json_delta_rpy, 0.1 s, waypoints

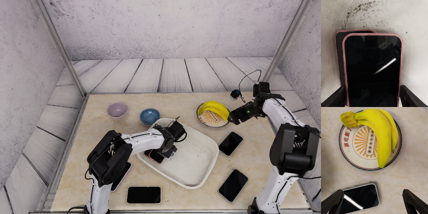R 456 -324 133, 41 26 -87, 52 -86 -1, 87. L 325 57 36, 37 10 -92, -48 -83 -28, 75. Camera -146 37 885, 66 2 -75, 1 -100 -2

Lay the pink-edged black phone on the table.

{"right": {"position": {"x": 0.0, "y": 0.4, "z": 0.7}, "rotation": {"roll": -0.2, "pitch": 0.3, "yaw": -0.1}, "grip": 1.00}, "left": {"position": {"x": 8.8, "y": 8.5, "z": 65.5}, "rotation": {"roll": -1.2, "pitch": -0.9, "yaw": 0.0}, "grip": 0.68}}
